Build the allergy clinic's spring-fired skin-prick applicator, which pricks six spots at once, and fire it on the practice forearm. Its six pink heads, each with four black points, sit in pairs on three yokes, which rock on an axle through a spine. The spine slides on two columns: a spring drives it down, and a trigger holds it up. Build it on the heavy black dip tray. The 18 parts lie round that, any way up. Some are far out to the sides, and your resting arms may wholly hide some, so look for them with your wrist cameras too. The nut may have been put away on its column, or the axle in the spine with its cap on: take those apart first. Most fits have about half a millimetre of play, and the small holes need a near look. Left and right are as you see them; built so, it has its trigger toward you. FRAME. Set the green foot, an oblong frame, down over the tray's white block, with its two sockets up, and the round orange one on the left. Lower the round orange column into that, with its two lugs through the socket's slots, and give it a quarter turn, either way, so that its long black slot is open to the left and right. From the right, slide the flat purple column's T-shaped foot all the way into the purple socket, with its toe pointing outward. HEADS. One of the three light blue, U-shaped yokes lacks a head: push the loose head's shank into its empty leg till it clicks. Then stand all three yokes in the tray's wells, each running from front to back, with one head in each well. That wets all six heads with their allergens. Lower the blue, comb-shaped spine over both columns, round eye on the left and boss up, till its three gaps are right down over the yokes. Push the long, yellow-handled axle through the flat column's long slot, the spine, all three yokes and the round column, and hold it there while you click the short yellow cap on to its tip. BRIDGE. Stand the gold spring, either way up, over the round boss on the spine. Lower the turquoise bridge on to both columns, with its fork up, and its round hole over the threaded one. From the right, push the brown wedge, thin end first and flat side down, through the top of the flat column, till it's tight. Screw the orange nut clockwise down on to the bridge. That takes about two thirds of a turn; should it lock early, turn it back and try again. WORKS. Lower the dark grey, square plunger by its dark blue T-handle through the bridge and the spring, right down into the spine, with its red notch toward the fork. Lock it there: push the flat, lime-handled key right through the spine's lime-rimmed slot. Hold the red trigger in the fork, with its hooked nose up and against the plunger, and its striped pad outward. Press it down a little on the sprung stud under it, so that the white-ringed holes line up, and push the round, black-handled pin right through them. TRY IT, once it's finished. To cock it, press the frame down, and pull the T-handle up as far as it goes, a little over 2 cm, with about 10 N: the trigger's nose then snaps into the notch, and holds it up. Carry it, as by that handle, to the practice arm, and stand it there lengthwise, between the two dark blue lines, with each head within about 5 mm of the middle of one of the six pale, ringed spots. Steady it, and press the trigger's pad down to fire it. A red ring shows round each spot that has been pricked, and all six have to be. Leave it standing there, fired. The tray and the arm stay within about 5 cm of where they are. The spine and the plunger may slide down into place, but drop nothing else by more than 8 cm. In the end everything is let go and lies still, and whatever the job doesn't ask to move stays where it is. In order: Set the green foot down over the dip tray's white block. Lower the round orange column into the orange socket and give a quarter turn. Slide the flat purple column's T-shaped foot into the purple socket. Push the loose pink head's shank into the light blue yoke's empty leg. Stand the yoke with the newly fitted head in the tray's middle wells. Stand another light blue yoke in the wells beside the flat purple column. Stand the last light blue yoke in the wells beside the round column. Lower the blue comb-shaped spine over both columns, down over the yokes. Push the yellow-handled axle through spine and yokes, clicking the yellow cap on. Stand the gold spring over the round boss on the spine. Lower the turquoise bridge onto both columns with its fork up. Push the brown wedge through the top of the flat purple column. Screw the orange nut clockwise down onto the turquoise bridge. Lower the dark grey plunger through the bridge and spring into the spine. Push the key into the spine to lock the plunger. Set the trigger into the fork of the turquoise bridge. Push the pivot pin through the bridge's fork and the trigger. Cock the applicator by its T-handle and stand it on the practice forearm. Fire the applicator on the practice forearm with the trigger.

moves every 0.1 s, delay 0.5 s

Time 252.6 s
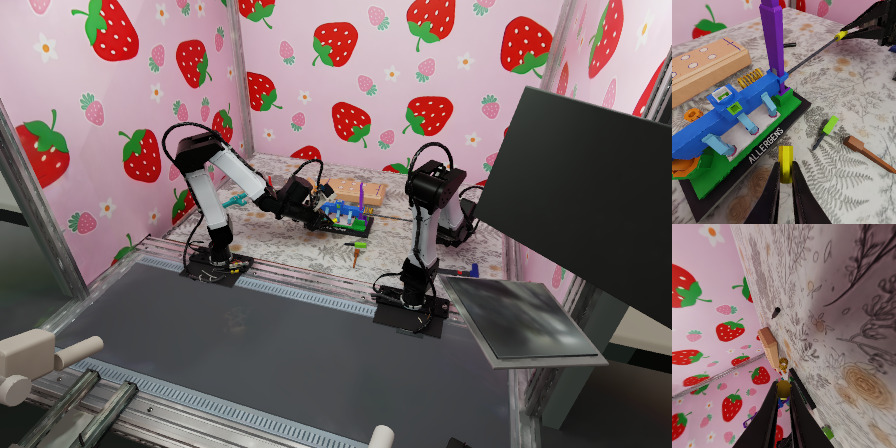C535 R578704538473543586487587452013 L496701535573557537545500411013

R498501500
hold
hold
R499500500
hold
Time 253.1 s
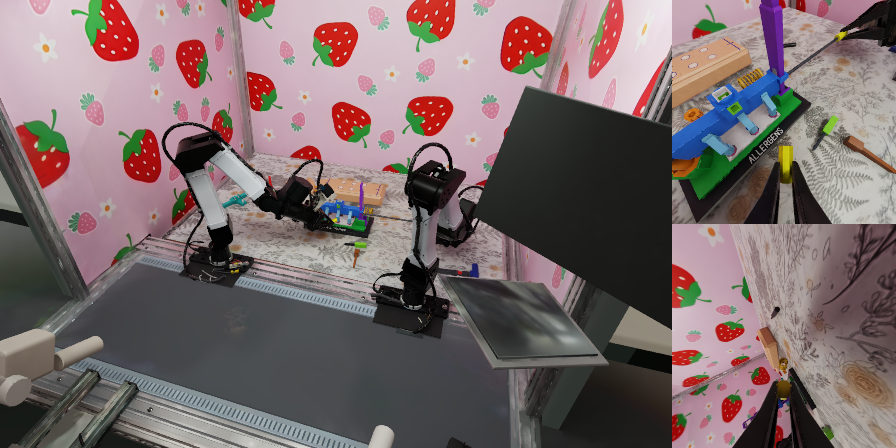C535 R578704538474544586487587452013 L496701535573557537545500411013

R499500500
R498499501
R498499501
R495500501500499500490
R494501501
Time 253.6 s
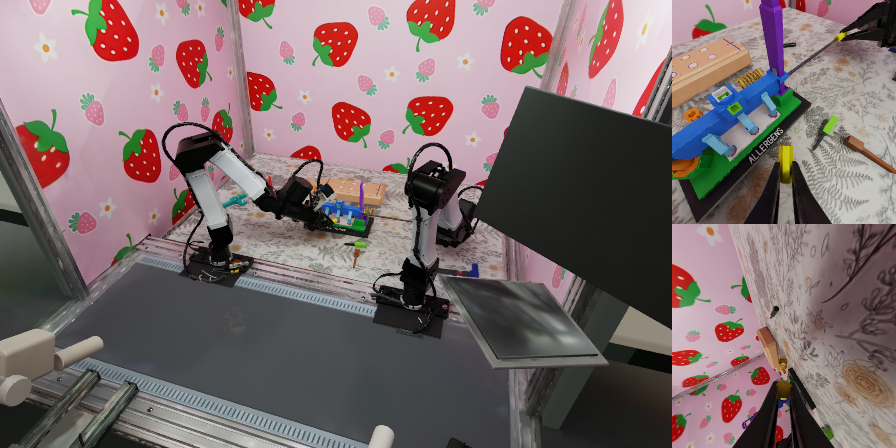C535 R577704537474544586487587452013 L496701535573557537545500411013

R491501501500499501490
R490501501500498502490
R491501500
R490500500
R489501500
